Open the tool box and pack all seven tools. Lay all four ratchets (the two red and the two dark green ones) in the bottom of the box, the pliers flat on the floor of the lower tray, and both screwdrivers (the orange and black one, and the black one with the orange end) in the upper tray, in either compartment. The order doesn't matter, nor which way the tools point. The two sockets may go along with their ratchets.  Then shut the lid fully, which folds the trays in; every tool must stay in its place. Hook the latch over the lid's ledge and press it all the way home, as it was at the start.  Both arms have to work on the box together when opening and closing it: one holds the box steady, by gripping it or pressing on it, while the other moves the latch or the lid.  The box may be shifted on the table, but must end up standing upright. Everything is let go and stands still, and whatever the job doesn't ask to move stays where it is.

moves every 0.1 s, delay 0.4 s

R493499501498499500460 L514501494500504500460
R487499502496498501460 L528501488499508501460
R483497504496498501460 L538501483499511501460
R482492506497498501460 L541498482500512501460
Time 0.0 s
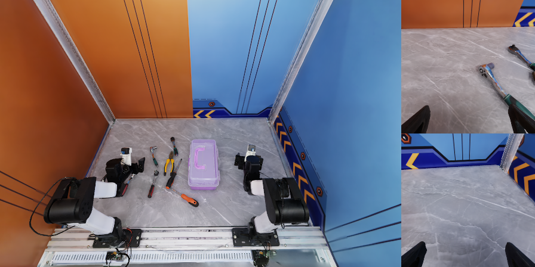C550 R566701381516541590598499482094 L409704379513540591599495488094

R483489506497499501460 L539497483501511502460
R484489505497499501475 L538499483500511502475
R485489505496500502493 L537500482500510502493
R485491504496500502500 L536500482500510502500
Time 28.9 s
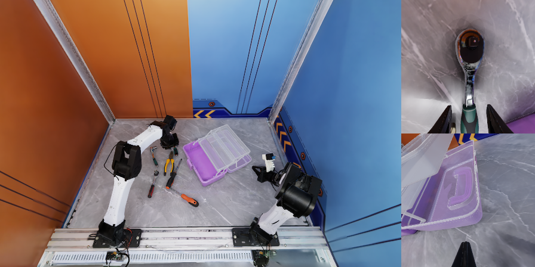C550 R572710365442544569581542541000 L458718406515596522593478531042

L498509498
L498509498
L498508498
L498508498
L499506497
L499504498
L499503498
L500502499
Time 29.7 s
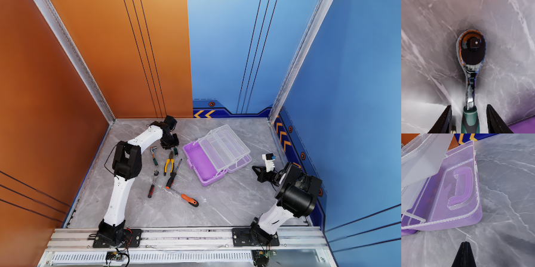C550 R572710365442544569581542541000 L458719406514597521593479531042

L500502498
L500502498
L500502498
L499502498
L499502499
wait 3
L500501499500499500460
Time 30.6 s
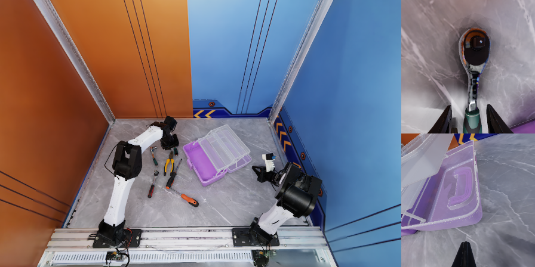C550 R572710365442544569581542541000 L458720406514597521593480531042

L500501499500500500460
L500501499500500500482
L499501498499500500487
L499501498499500500487
L499501498499500500487
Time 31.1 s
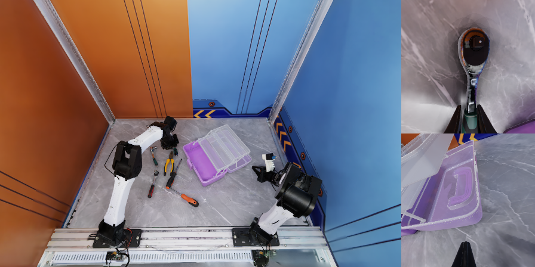C550 R572710365442544569581542541000 L458720406514597522593479531015

L499501498
L499501498
L499501498
L499501498
L499483495
L498466493
L503449487500499499490
L509432484
L524421479505496496490
L524426485508497495490
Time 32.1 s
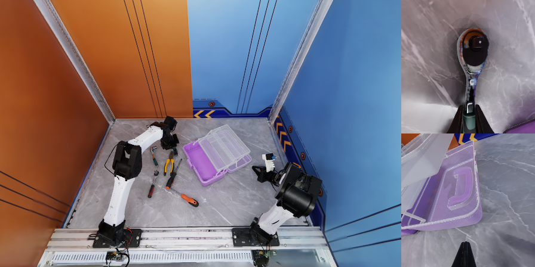C550 R572710365442544569581542541000 L457720405514597520593480532015

L533426479509496493490
L533436478508496493490
L533444475507494494490
L534449473506494494490
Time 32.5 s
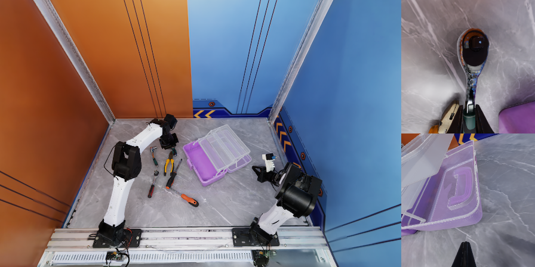C550 R572710365442544569581542541000 L460710399512598517592482535015

L524458480506495495490
L523464479506495495490
L524468478506494494490
L530468475506493494490
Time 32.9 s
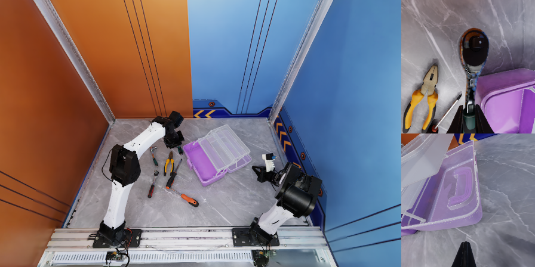C550 R572710365442544569581542541000 L471698392516597521590477537015

L528467483508495493490
L531469484509496492490
L530474483508495492490
L534478481508494492490
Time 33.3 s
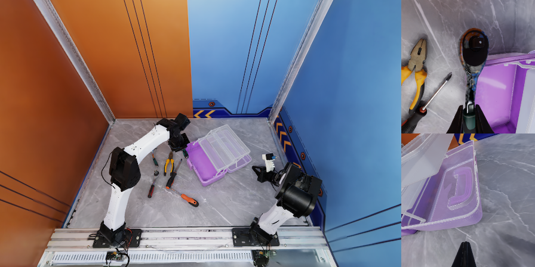C550 R572710365442544569581542541000 L478696384516597520588477541015

L535489487507496491490
L533499494505497490490
L524498503505497491490
L522505511503499491490
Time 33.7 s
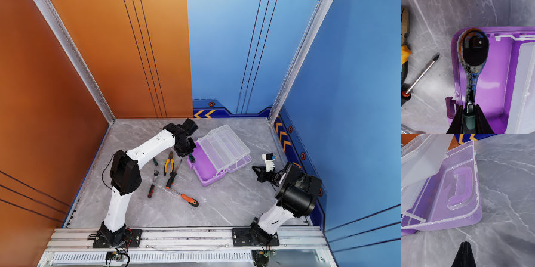C550 R572710365442544569581542541000 L487697377517596522586475544015

L523514513501502492490
L520517511499503493490
L521517510499505494490
L522507511500506493490
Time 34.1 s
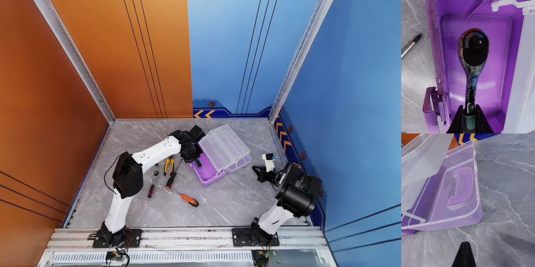C550 R572710365442544569581542541000 L494700374521595524584471545015

L523500514502506492490
L521494514503506492490
L517493512502506492490
L515492511502506493490
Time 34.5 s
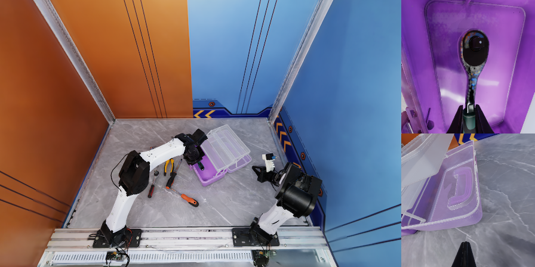C550 R572710365442544569581542541000 L497711375521596518585473545015

L514493511502505493490
L513496510502505494490
L511498509502505494490
L510501509501505495490
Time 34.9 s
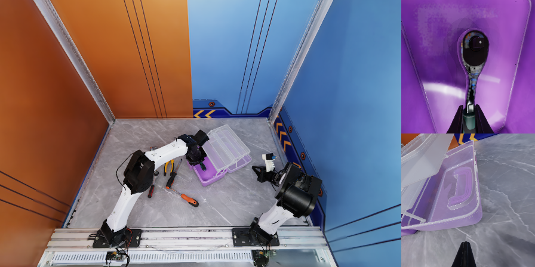C550 R572710365442544569581542541000 L501714376524596516586471542015

L509503509501505496490
L507503508501504497490
L504503507501503498490
L502503506500503499490
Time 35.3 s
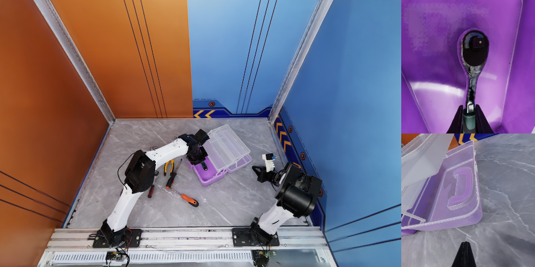C550 R572710365442544569581542541000 L503714377528595515586468540015

L501504505
L500504505
L498503504
L498503504
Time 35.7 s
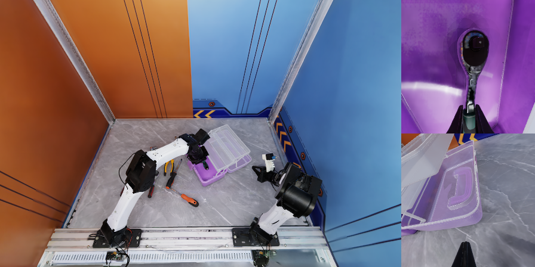C550 R572710365442544569581542541000 L505714378530594515586466538015

L498503504
L498503504
L498503504
L497503503
L497503503
L496503503
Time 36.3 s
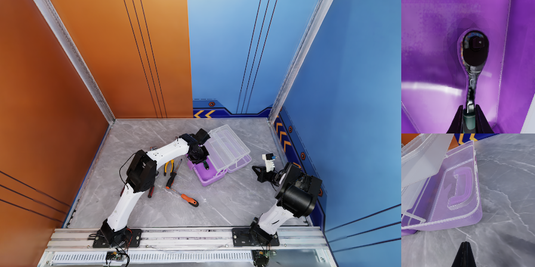C550 R572710365442544569581542541000 L505714378531594515586466537015

L497503503
L496503503
L496503503
L496503503
L497503503
L496503503
L496503503
L496503502
L496503502
L496503502
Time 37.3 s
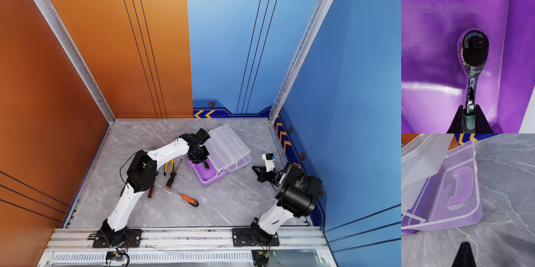C550 R572710365442544569581542541000 L506714378532594515586465536015

L497503502
L496503502
L497503502500500501514
L497503502500500501512
L497503502500500501510
L498503502
L498503502
L498503502
L489486497503495501500
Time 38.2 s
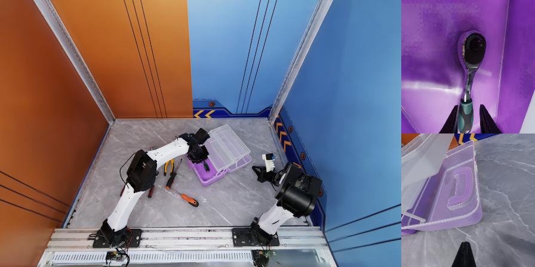C550 R572710366442544569581542541000 L505714379531594514587465536025

L481469493505491502500
L474450489507488504500
L472433487508487504500
L474418485511491502500
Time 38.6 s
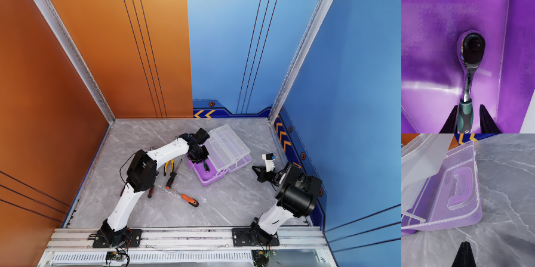C550 R572710366442544569581542541000 L505714379532594515586465536025

L483430487509494500500
L479433483508497501500
L473457478505501504500
L465470472503506506500
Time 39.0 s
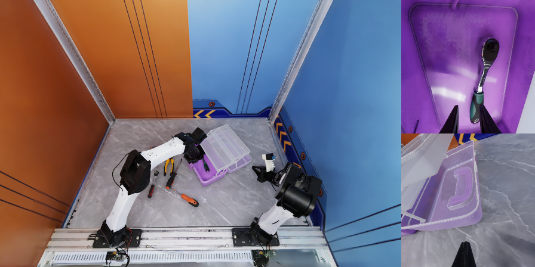C550 R572710366442544569581542541000 L496705377524595521585469543025

L460476468503509506500
L472477478504508503500
L473480481505508503500
L473483481505510503500
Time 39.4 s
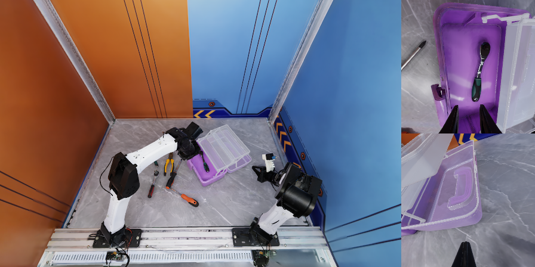C550 R572710366442544569581542541000 L489694372519595524587472541025

L465487475504512504500
L475483483505509502500
L477484485506509501500
L476488483505511502500
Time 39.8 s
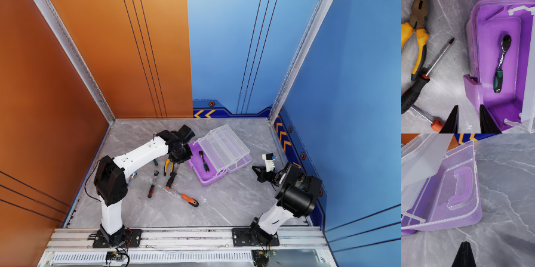C550 R572710366442544569581542541000 L478694365514597521592479534025

L467494477503512504500
L476490484504509502500
L477491484505509501500
L475496482505511502500
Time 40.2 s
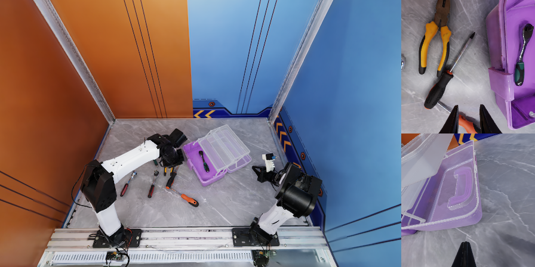C550 R572710366442544569581542541000 L468695359511597519595484525025

L468502478503512504500
L478496486504509502500
L480497488505509502500
L478501486505510502500
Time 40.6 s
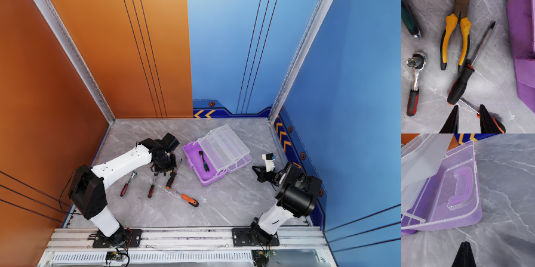C550 R572710366442544569581542541000 L458697353508598517598489517025

L472506481504511503500
L478501486504509502500
L483499491505509501500
L487498494505508501500
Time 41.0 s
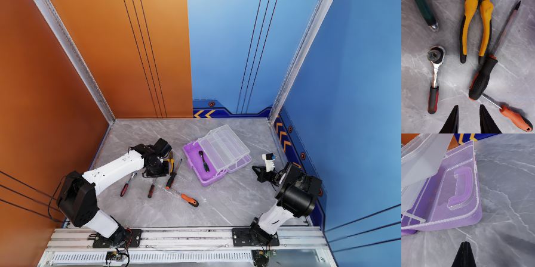C550 R572710366442544569581542541000 L449701347505599514599494508025

L486500492504507501500
L488498493504506501500
L491497495505505500500
L493496496505504500500
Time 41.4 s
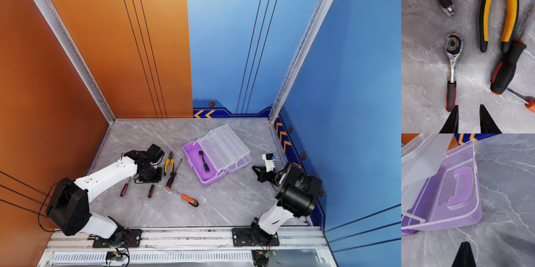C550 R572710366442544569581542541000 L441705342503599513600497500025

L494496496505503500500
L495496497505503500500
L495496497504503500500
L494496497504503500500
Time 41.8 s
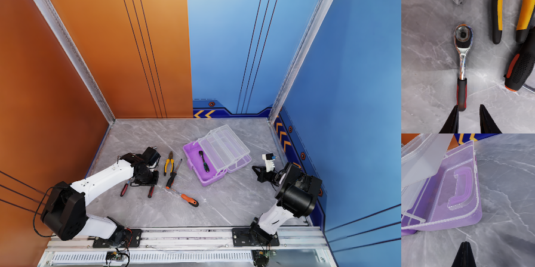C550 R572710366442544569581542541000 L437707340502599512600499495025

L497494498504502499500
L499493499505501499500
L501492500505500499500
L501493500504500499500
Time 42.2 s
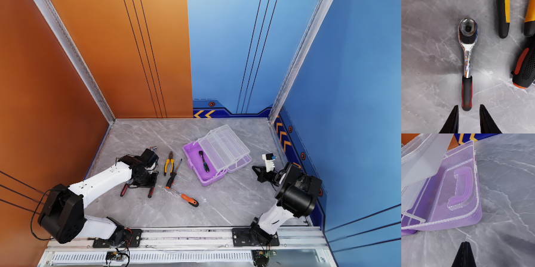C550 R572710366442544569581542541000 L435708338501599512600500492025

L501493500504500499500
L501493500504500499500
L501493500504500499500
L501493500504500499500
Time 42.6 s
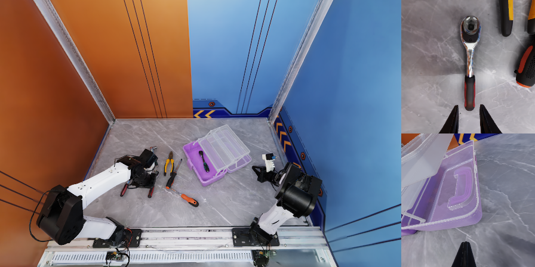C550 R572710366442544569581542541000 L434708338500599512600501491025

L501493500504500499500
L501493500504500499500
L501493500504499499500
L502494500504499499500
L501497499
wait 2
L502498500
L502498500
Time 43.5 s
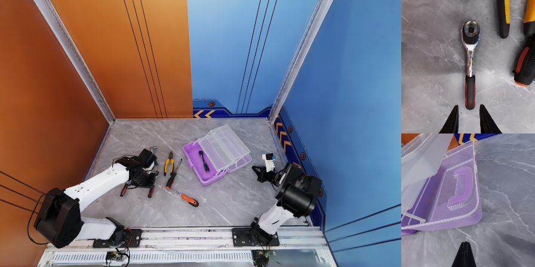C550 R572710366442544569581542541000 L434707339501599515600500491025

L502498500
L502499500
L502500500
L502500499
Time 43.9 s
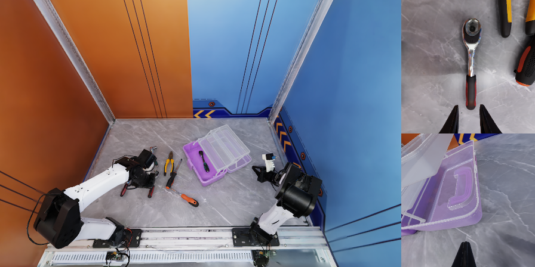C550 R572710366442544569581542541000 L434707338501599515600500491025

L502500499
L502500499
L502500499
hold
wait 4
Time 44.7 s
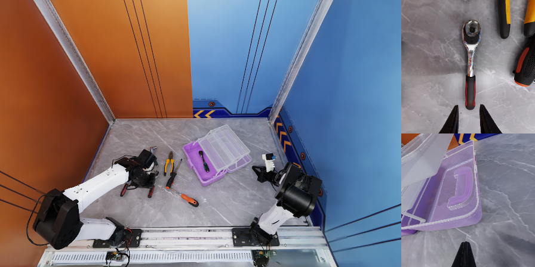C550 R572710366442544569581542541000 L434707338501599516600500492025

L501510502500502500512
L502519504500502500512
L502522504499502500507
L503522506
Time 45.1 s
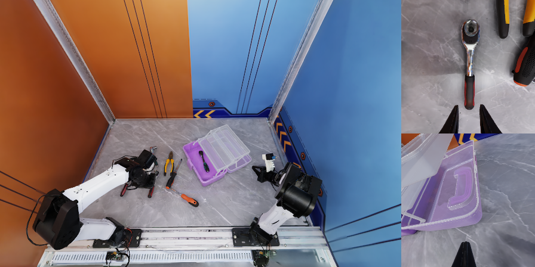C550 R572710366442544569581542541000 L435706338501599516600500492025

L503519507
L503518506
L502513505
L501511504
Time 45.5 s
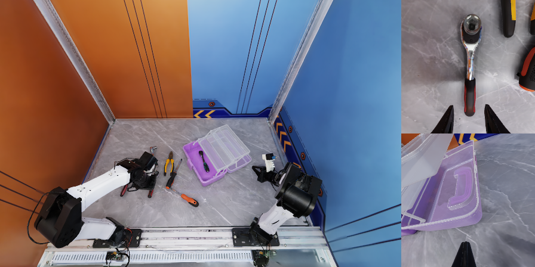C550 R572710366442544569581542541000 L435712338501599515600500492037

L501511504
L500513502
L500514502
L500513502
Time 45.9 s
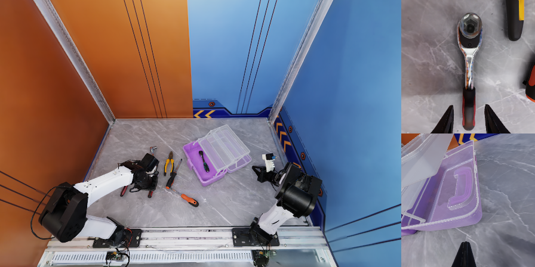C550 R572710366442544569581542541000 L435715340501599516600500492037

L501511502
L500508501
L500506501
L500505500
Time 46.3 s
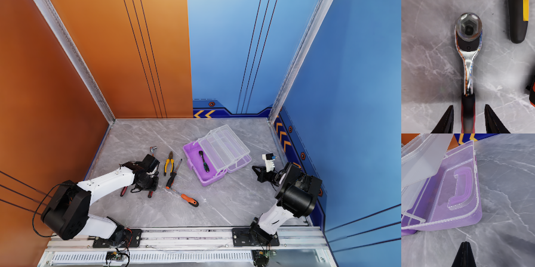C550 R572710366442544569581542541000 L435718340501599517600500491037

L499505500498502500500
L499505499498502500500
L499505499498502500500
L499505499498502500500
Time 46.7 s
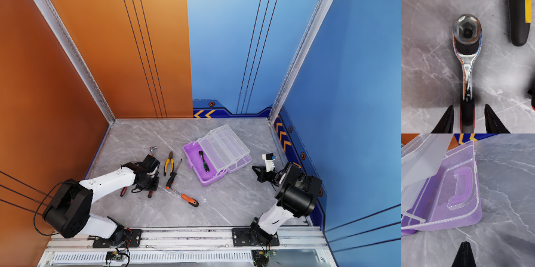C550 R572710366442544569581542541000 L436719341502598517600500491037

L499504499
L499504499
L499504499
L499504499
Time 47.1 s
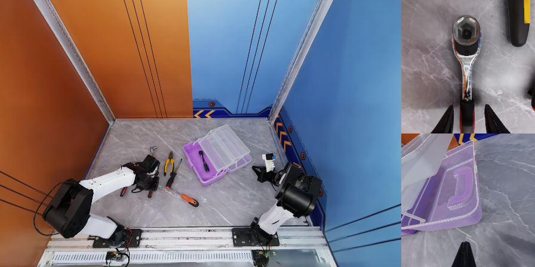C550 R572710366442544569581542541000 L436719341502598517600500491037

L499504499
L499504499
L500503499
L501502499
hold
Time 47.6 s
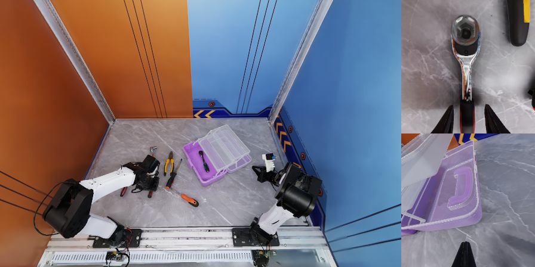C550 R572710366442544569581542541000 L436719341502598517599500490037

hold
hold
L501500499499500500463
L501500500499500500463
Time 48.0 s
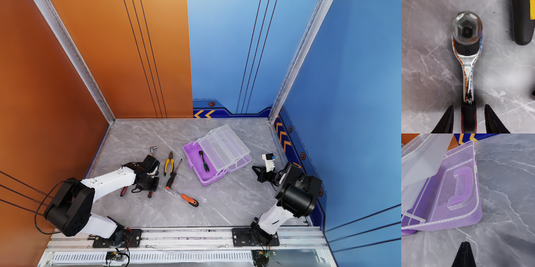C550 R572710366442544569581542541000 L435720341502599516599500489037

L500500500499500500484
L500500500500500500485
L500500500500500500485
L500499500
hold
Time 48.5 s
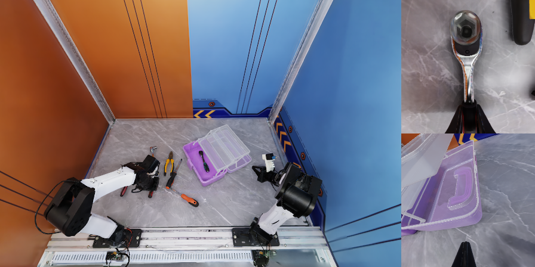C550 R572710366442544569581542541000 L435720341502599516599500489017

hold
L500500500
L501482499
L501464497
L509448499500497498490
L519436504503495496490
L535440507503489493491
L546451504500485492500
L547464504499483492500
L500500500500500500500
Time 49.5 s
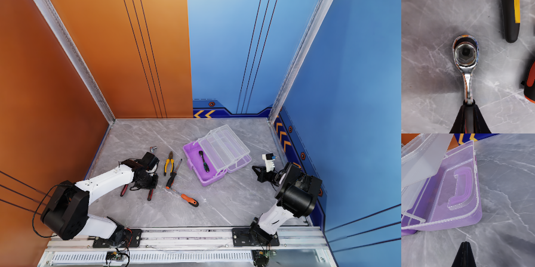C550 R572710366442544569581542541000 L437709342503598518599499490000

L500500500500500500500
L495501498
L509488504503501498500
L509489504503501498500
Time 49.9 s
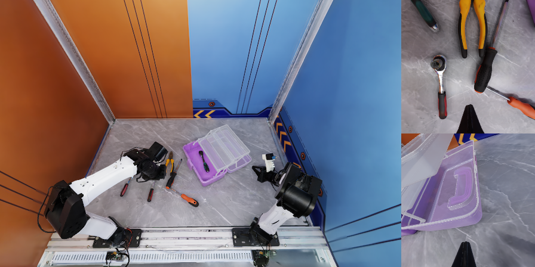C550 R572710366442544569581542541000 L451697346509597521600492497000

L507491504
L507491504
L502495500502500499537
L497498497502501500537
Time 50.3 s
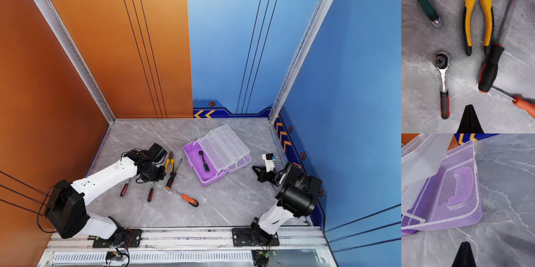C550 R572710366442544569581542541000 L448700344507598519600494497000

L492502494502501501524
L487505491
L486504491502502501500
L485503493503501501500
L486503495503501502500
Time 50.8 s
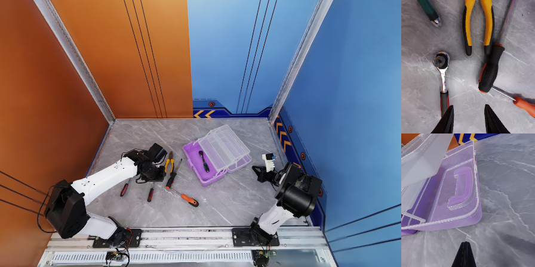C550 R572710366442544569581542541000 L447701343506598518600494497037

L486505494502501502500
L486508496503501502500
L486511498503501502500
L491514502504501502500
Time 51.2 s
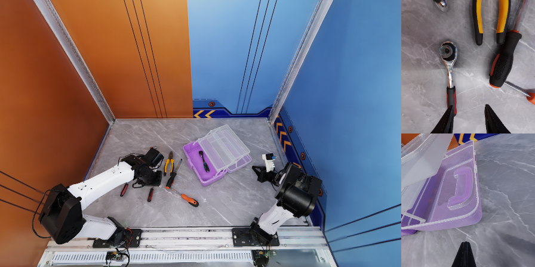C550 R572710366442544569581542541000 L442704339505599516600496495037

L496514507504501501500
L499512509504501501500
L499508509504500501500
L499508508503500501500
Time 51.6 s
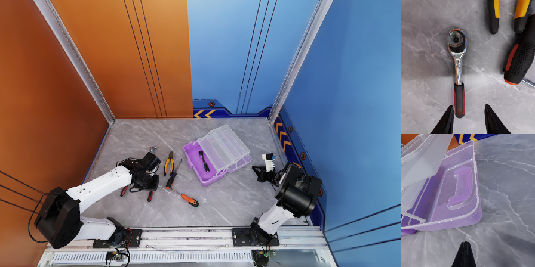C550 R572710366442544569581542541000 L438710336503599514600498495037

L498507507503500501500
L498508507
L498508506
L499508506
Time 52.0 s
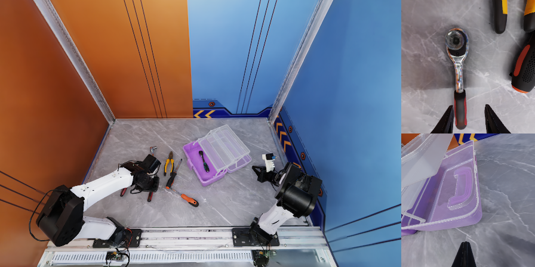C550 R572710366442544569581542541000 L438713337504599516600497493037

L499508506
L498506505
L498503505
L498500504
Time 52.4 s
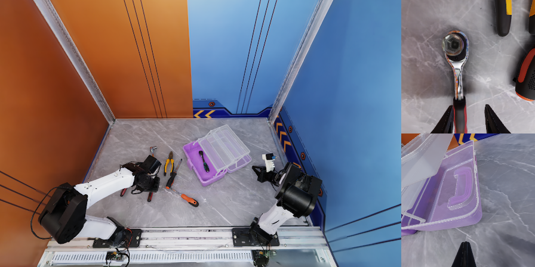C550 R572710366442544569581542541000 L438716338504599516600497493037

L498500503
L498500503
L497500502
L497500502
